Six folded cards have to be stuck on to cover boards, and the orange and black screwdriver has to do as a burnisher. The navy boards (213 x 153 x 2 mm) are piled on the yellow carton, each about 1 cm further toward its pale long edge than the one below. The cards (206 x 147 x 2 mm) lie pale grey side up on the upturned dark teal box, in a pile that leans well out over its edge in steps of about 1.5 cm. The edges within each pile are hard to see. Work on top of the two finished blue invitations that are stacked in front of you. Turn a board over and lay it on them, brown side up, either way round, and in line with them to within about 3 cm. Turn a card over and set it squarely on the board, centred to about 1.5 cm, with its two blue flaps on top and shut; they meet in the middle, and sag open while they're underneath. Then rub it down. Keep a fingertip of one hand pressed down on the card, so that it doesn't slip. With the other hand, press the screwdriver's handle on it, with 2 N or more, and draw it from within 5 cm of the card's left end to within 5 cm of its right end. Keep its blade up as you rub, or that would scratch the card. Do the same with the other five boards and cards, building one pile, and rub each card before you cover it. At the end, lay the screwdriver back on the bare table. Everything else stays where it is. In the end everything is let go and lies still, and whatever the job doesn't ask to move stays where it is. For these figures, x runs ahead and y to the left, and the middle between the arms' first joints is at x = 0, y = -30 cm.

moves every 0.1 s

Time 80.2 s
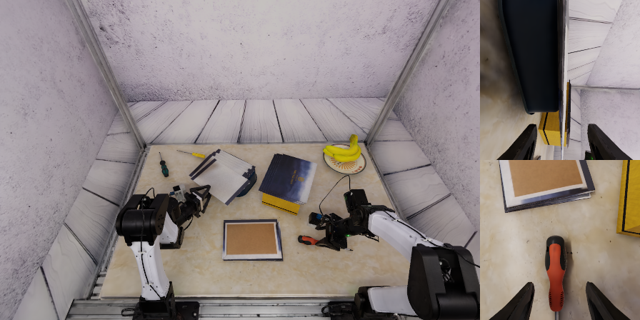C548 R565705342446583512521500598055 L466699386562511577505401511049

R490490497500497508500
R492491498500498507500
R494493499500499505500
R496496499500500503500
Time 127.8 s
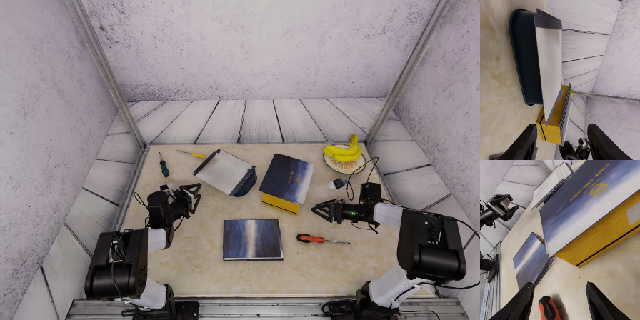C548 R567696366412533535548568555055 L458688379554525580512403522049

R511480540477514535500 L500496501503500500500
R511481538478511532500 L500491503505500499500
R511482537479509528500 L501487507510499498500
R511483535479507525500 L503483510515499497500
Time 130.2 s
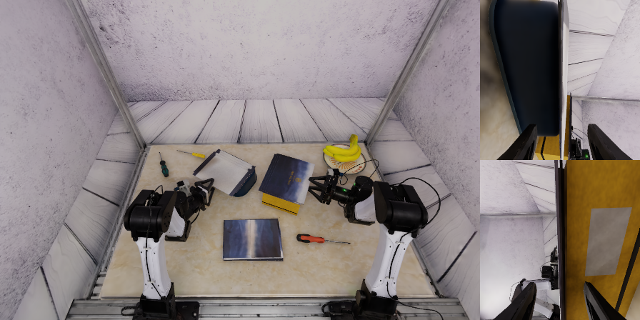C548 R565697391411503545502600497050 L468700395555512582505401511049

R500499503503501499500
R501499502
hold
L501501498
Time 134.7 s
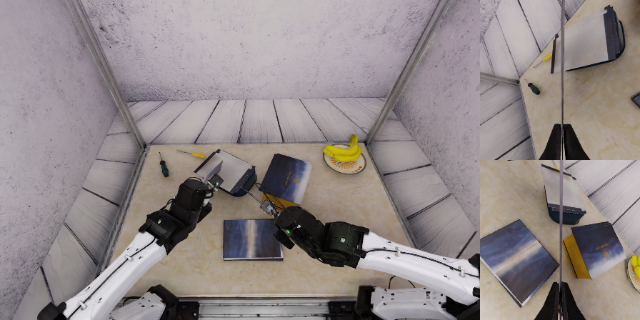C548 R524664338470563571559454566002 L460665359493558581565564460001

R473523468525486445499 L480515479490504556499
R470531472524486453499 L482506481494503545499
R468534476522486461499 L486499484497502536499
R478531484518490473499 L488494489499501524499
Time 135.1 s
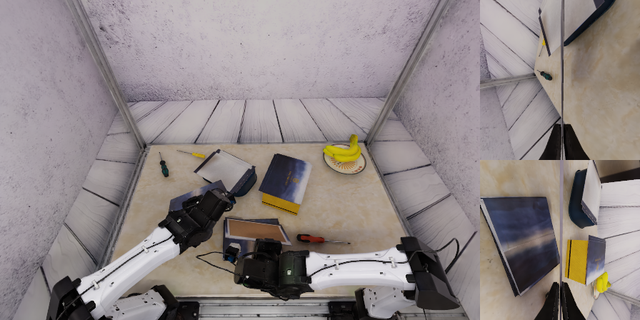C548 R510680325485561578514424563002 L459671354474558577529581449001

R484525490514493482499 L491492492501500515499
R494513499510497492499 L491490496502499508499
R501509503508500496499 L493490497502499505499
R506505504506501497499 L493491498502499504499
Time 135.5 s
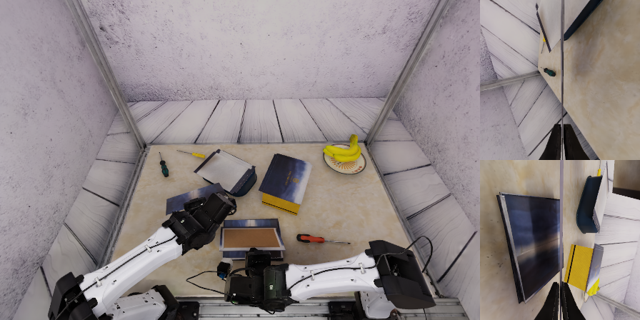C548 R506688323487558580503419559002 L458671353470556577522583448001

R509505503506501495499 L494491497502499503499
R509502503505501495499 L494491498502499503499
R508499503505501496499 L494491497502499502499
R508498503505500497499 L495492498
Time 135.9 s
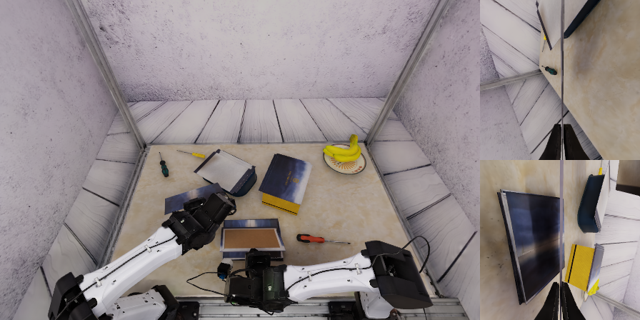C548 R506689323487558581502419558002 L457670353469555577521583449001

R508497503505500497499 L496493498
R508497502505500497499 L498495499
R506496502504501497499 L499498499
R504495501503500498499
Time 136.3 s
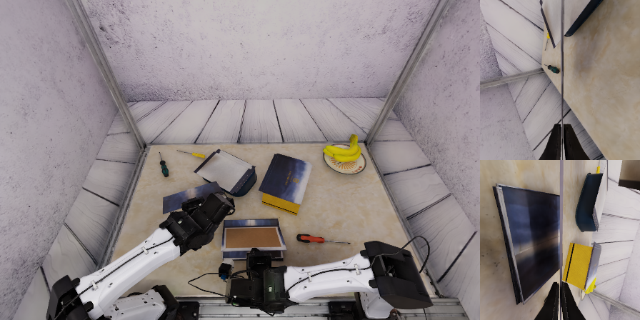C548 R507689323489555583501417556002 L456668353468554578521584450001

R504497501
R503498500
R502499500
R502499499
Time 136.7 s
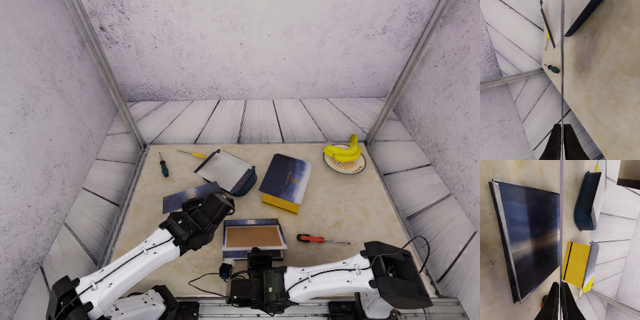C548 R507689324489554583499416555002 L456668353468554578521584450001

hold
hold
hold
hold
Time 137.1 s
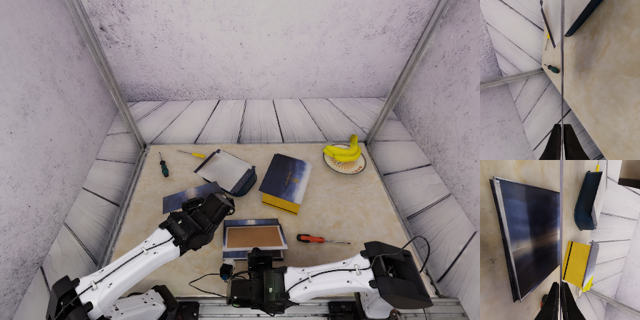C548 R508689323490554583499416555002 L456668353468554578521584450001

hold
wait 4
R497502500499500502499
R496503501
R494507502499500504499
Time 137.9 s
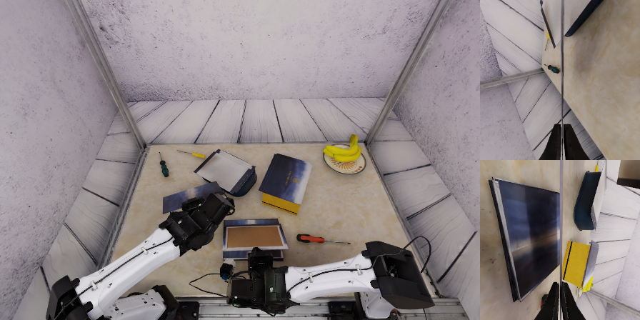C548 R508689323489554583499416555002 L456668353468554578521584450001

R491511503499500505499
R491519504499500504499
R489525505499500504499
R489532506499500502514
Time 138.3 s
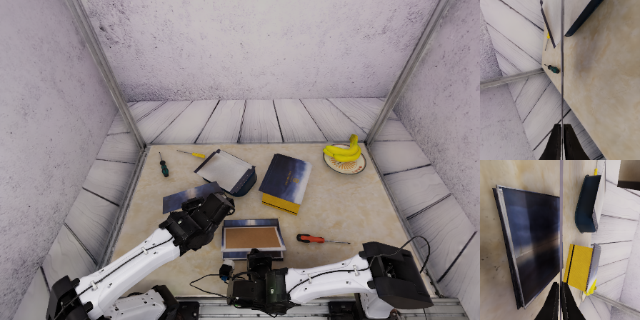C548 R506692323486553583502416554003 L456668353468554578521584450001

R489538507499500501513
R491539508499500500510
R492538508
R494534507498500500500
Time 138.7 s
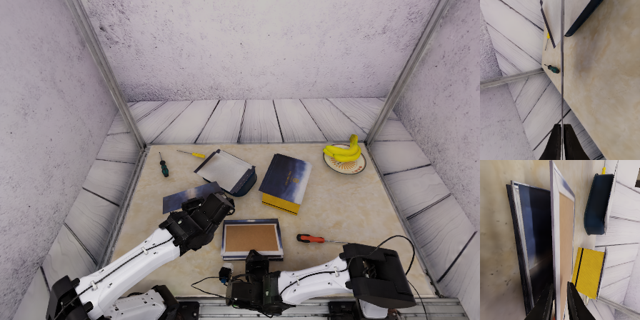C548 R506701325487553584501416554014 L456668353468554578521584450001

R496531507498501499500
R499524504498502498500
R502520502498502498500
R505515496498503499500
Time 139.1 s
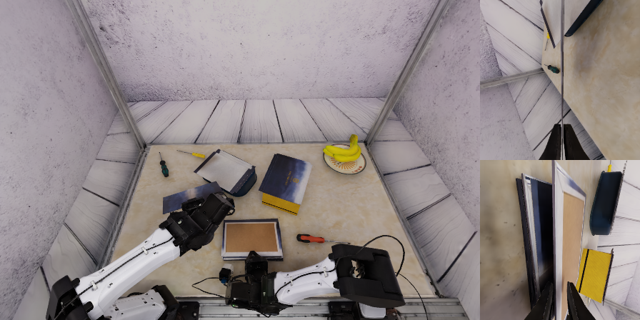C548 R506706326489553584500416554014 L456668353468554578521584450001

R506512490498504499500
R506516479491499496500
R503519469485495493500
R512511471472490493500
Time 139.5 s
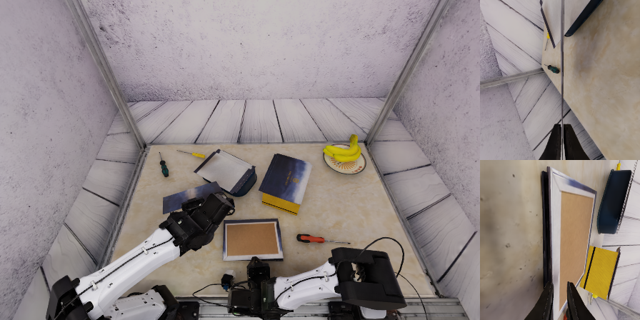C548 R508709320489559580495419559014 L456668353468554578521584450001

R523501476462488494500
R535487491456487499540
R543483503454487502540 L500500500500499500499
R546491510456486505524 L503501497501498498499
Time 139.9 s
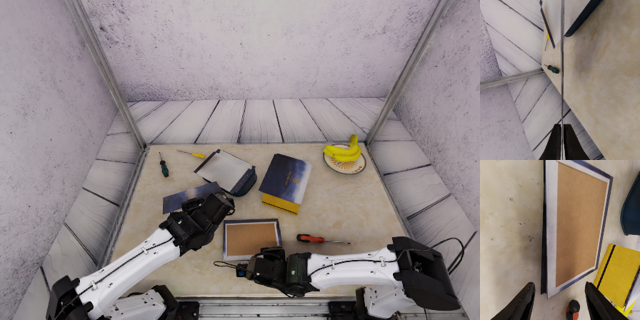C548 R517701322482580558494441580053 L456669353468554578521584450001

R545497509459484507500 L506502494501497497499
R541502506463482511500 L519504485502500496499
R536501505467482515500 L528505477502502497499
R532499504472483520500 L547505467504509498499
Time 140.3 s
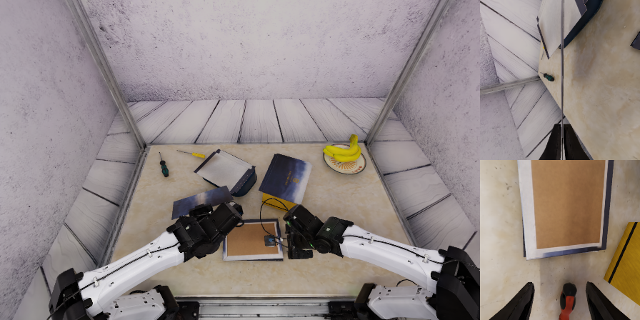C548 R536698334474592530498469595055 L464670349475555580523583450001

R529496504475483525500 L558505461505512498499
R528497507480488528500 L566511460505514498499
R528498510483492529500 L567516462504513499499
R523504510485495527500 L560522469503509500499
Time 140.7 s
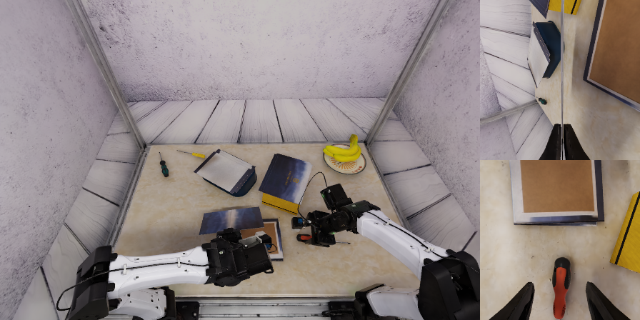C548 R555700342455589511504490599055 L489678332495556583510583445001

R519506510487498524500 L555525475503507501499
R509503507491499520500 L540523485503503500499
R503501505494500516500 L529521492504502500499
R495497502496499513500 L514515498504500500499
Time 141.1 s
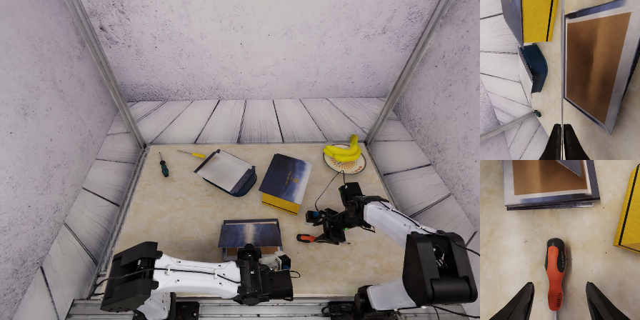C548 R563704346446584506508498600055 L502689326499557582503582443001

R492495501497498511500 L506512502504499500499
R491494501497498510500 L499509503504499502499
R491494501497499509500 L495508503504499504499
R492494501497500508500 L495505503504499504499
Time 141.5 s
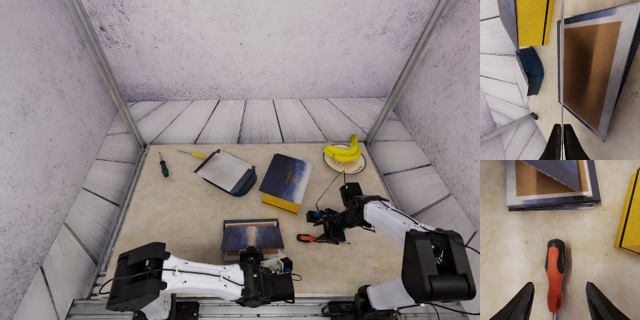C548 R563704346444583505506498600055 L503692325500557582504582443001

R492494501497500508500 L496502504504499504499
R493495500497500507500 L496500503504499504499
R494496500498500506500 L496500503504499504499
R495497499499500504500 L496500503504499504499
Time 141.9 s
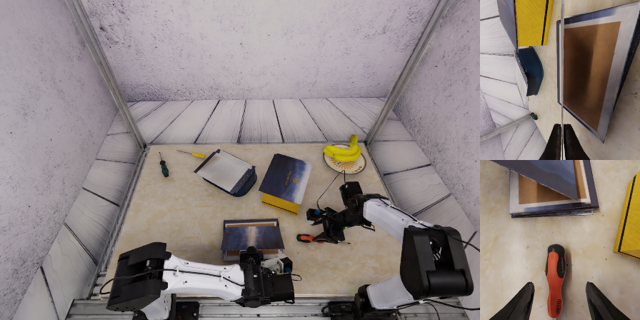C548 R562703346440580503506501600055 L503692325500557582505582443001

R497498499 L496499503504499504499
L496499503503499504499
L497498502502499502499
L498498501
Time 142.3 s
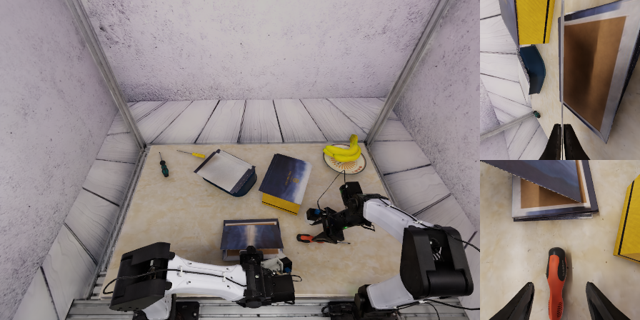C548 R561703346438579503506501600055 L503692326498555584503584446001

L499498501
hold
hold
hold
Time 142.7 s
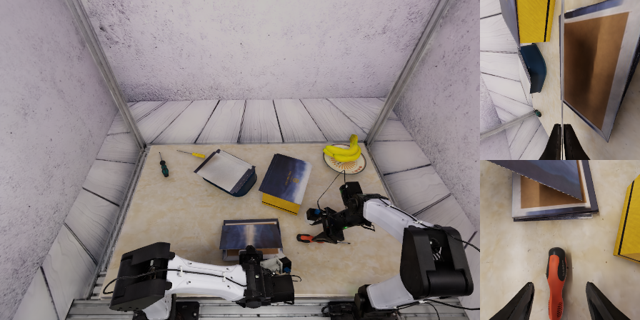C548 R561703346438579503506501600055 L502692326497554584503584446001

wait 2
R499503505502501500500 L502501500
R497505510504502500500 L502503500500499498499
R492513511504502500500 L505508499500498497499
R487520508503503500500 L509511499500498496499
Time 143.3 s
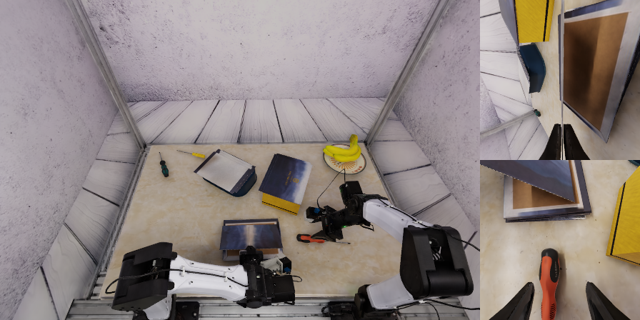C548 R561703348438578506508498600055 L502693326497554584503584446001

R484527501500501500500 L512518500500498496499
R483529497498501499500 L515521501500500495499
R487524498498500499500 L514525502500500495514
R491519498498500499500 L511531502498500496513
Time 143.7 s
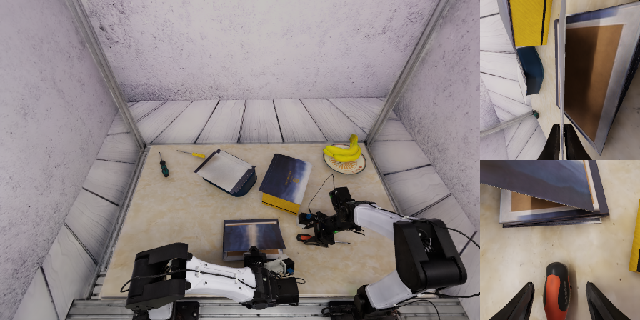C548 R555711346438578503507502600055 L506698327497552586505586448008

R496513499 L506537502497500498510
R498510498 L501537502497501500500
R499508498500500498487 L498531502497501501500
R499507498500500498487 L496526502497500502500
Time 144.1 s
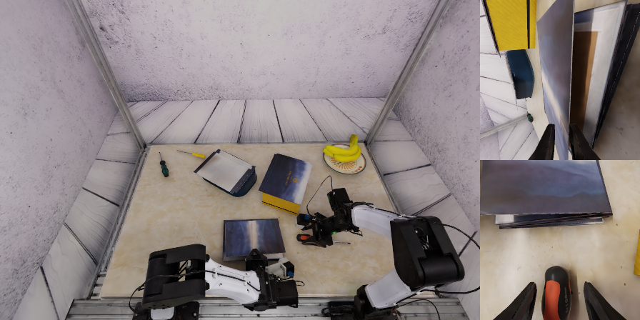C548 R554712346437578503507502600046 L507707328496552586505586448013

R500506499500500498492 L494518499497499502500
R500507498 L490514497496498502500
R501507498499500498460 L489509489496498502500
R501506498499500498460 L488508481496498503500
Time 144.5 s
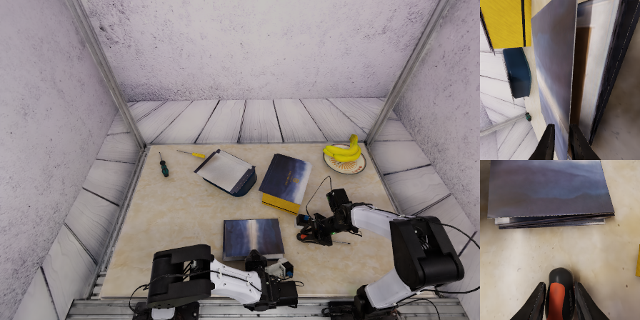C548 R554713346438578503507502600030 L506709327495552585505585448013

R502503495496501498470 L491508473488504509500
R504502491494502497471 L495508468480510514500
R498493493492504494471 L494498485469512509500
R493483495491505491490 L492486502462513503500
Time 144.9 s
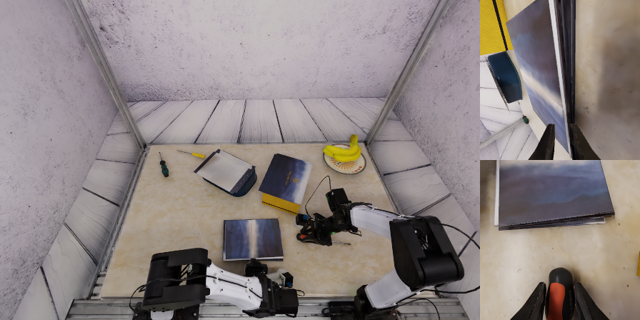C548 R553713345440580501508505600030 L505710322495565576494576435013

R475474500492505487490 L484486521466506496486
R460465509496504486490 L478498531474501495486
R443466512499503486490 L483519516482502499500
R435472511499503486490 L491529502487504501500
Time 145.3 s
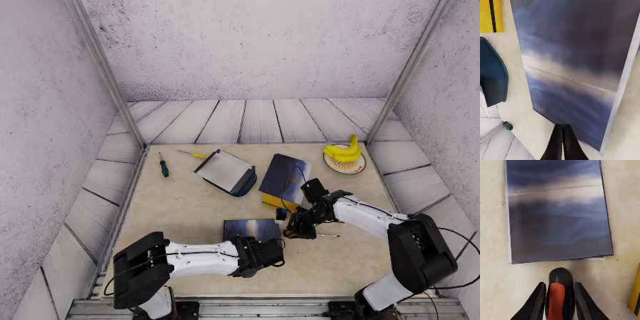C548 R536703346450587497505506600030 L497706333494579561503561421000

R433486507497504485490 L501527492491506500500
R433494506496505483490 L504525492493505499500
R433495507499507484490 L502524492495504499500
R433494508501508485490 L499522491495503499500
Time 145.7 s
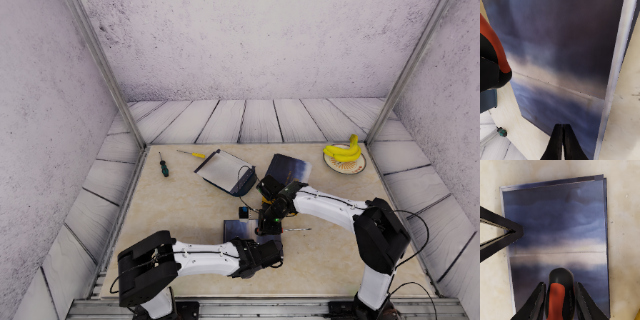C548 R510702347464593494504508600030 L496712332494581558500558419000

R433493508504506490490 L498519490495503499500
R433493509505505494490 L497516489495503499500
R452497509505503498490 L499513490496503499500
R468501508504502500490 L500511491496503499500
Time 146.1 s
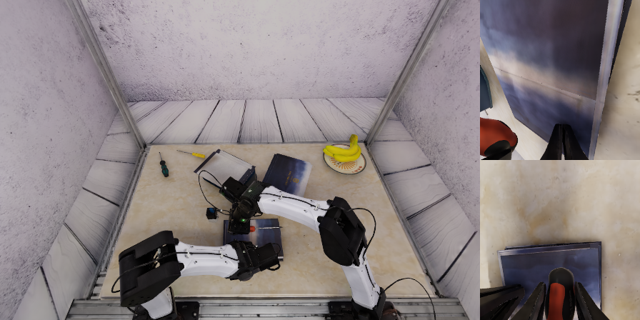C548 R489702348468595498504503600030 L495714331494581558499558418000

R489506506502502500490 L502509492496503499500
R495508508502502500490 L501509492496503499500
R496508509503502501490 L501509492496503499500
R496511508503501502490 L501509492496503499500
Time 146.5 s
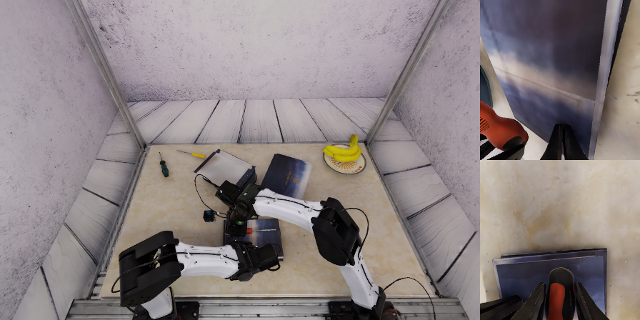C548 R487706348470595499505503600030 L495714331494581558499558419000

R500513506 L501508493495502499500
R503514504501501501490 L501507493495502499500
R503510503 L501507493495502499500
R504510502501501500490 L501507493495502499500
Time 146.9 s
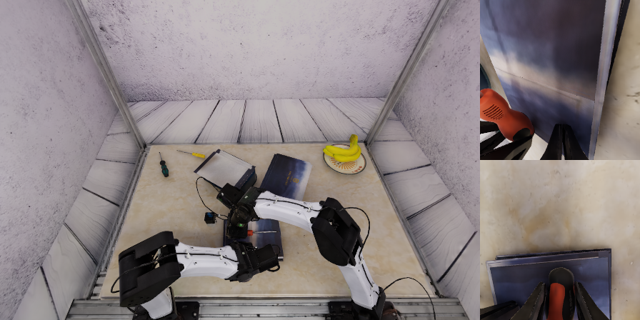C548 R487708348469595500505502600030 L495714331495581559499559419000

R504509502 L501507494495501499500
R504509502 L500507494495501500500
R504509502 L501507493495501500500
R504509502 L501506493495501499500
R504509502 L501507494495501499500
R504509502 L501507494495501500500
R504509502 L501507493495501500500
R504509502 L501507493495501500500
R504509502 L501506494495501500500
R504509502 L501506494495501500500
R504509502 L501507493495501500500
R504509502 L501507493495501500500
R504509502 L501507493495501500500
R506508503 L501506494495501500500
R508508503500499499490 L500507493495501500500
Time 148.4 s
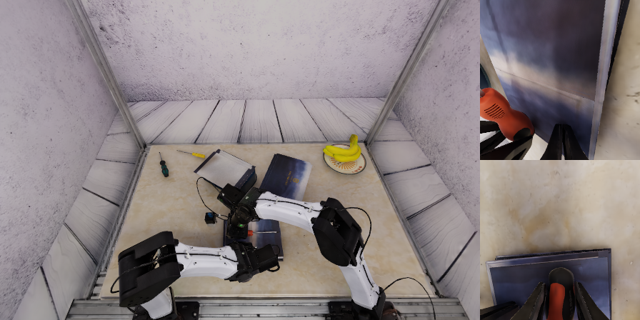C548 R487708348468595500506502600030 L495715331495581559499559419000

R516507504 L501506494495501500500
R523506505500498499490 L501507493495501500500
R534506505500498498490 L501507494495501500500
R543505505501498496490 L501506494495501500500
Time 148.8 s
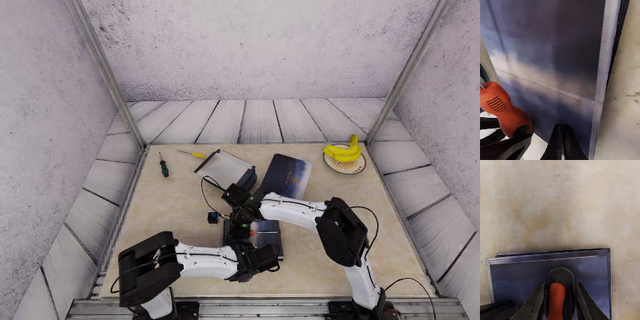C548 R489708348463593500503502600030 L495715331495581559499559419000

R551506504500499494490 L500506493495501500500
R554506504500499493490 L501506494495501500500
R552506502500499493490 L500507494495501500500
R552506501500498493490 L500507494495501500500
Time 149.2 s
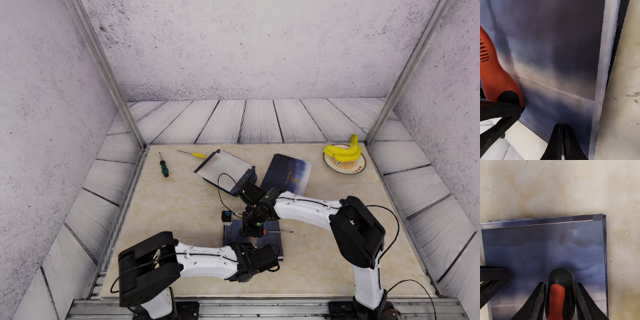C548 R500708349462593500503501600030 L495715331495581559499559419000

R552505500500499492490 L501506494495501500500
R552505500499499493490 L500507494495501500500
R553505499499500493490 L500506494495501500500
R553506498499500493490 L500506494495501500500
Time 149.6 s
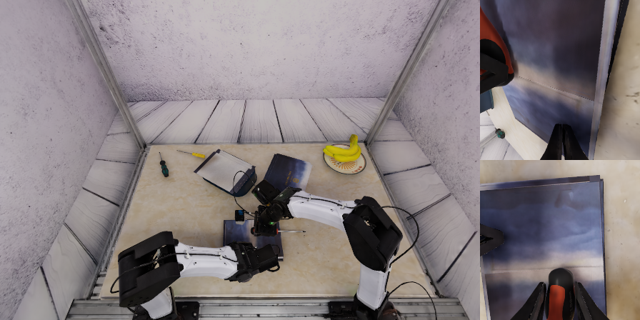C548 R512708350463593500503501600030 L495715331495581559499559419000

R554504494497501491490 L500507494495501500500
R554502490495501490490 L500507494495501500500
R547489488494501489490 L500507494495501500500
R539476486494500490490 L500507494495501500500
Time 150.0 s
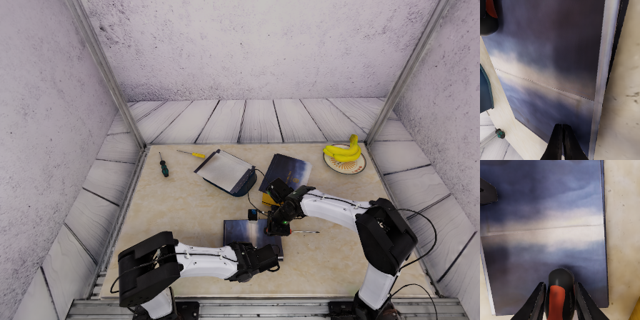C548 R524708349468595498506504600030 L495715331495581559499559419000

R524463492499496498490 L498507493495501501500
R509450502504493507490 L496507492494501502500
R517457507508491516490 L492501491493501504500
R528469505508491521490 L487494489492501507500
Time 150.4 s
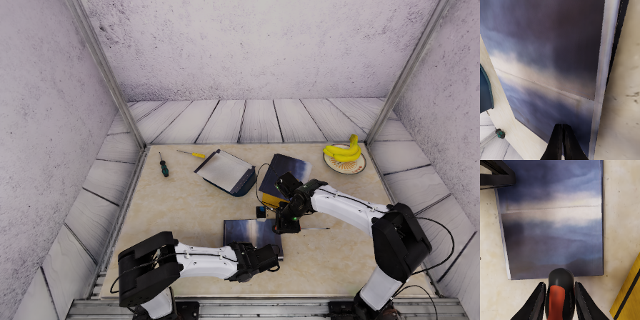C548 R531700349466594497503504600030 L495714331495581559498559419000

R547489497506494520490 L490478491493502506500
R554502493505497518490 L492463493493502506500
R542506496505499515490 L510445507500508498500
R530505501506501513490 L527434519505514491500
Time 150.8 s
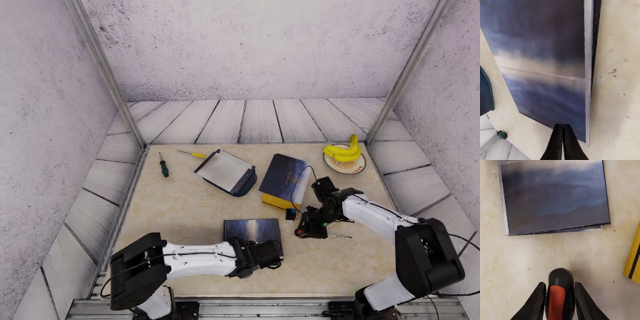C548 R551705346455590498509506599030 L496706329497585553493553415000

R510502505507499510490 L534430536513520483500
R499501505507497508490 L533431551519524479500
R493500507507496507490 L526443557523525479500
R494502507506497506490 L522454556526525480500
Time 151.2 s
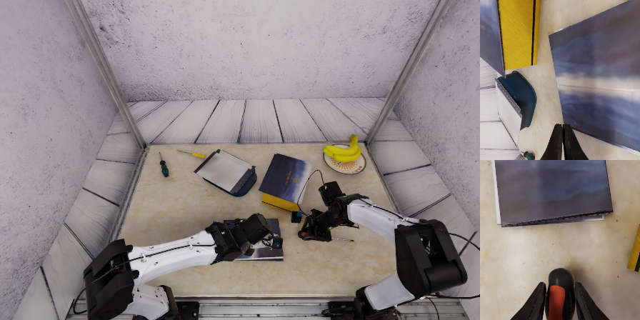C548 R554708346452588501508503600030 L503691343524575562488565425000

R494506504505498505490 L520463551529526483514
R495509502503498504490 L521462549531526483506
R496508501501498504490 L522455548535526482524
R497506501500498504490 L522447548538526481519
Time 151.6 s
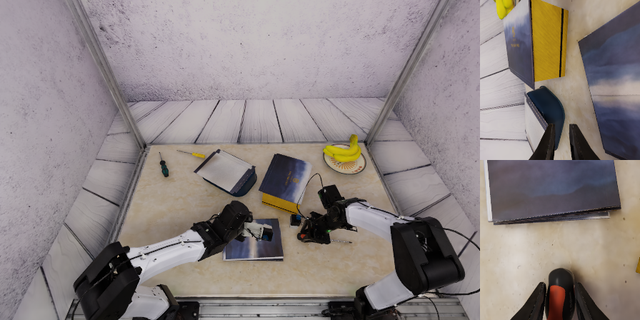C548 R554712346452588501508503600030 L504690356546558568482580443019

R497502501501498504490 L520450547539524483536
R496499500501498504490 L517457545538522486524
R497498500501499504490 L511472541532517489513
R498498499500499503490 L506482537526513492500
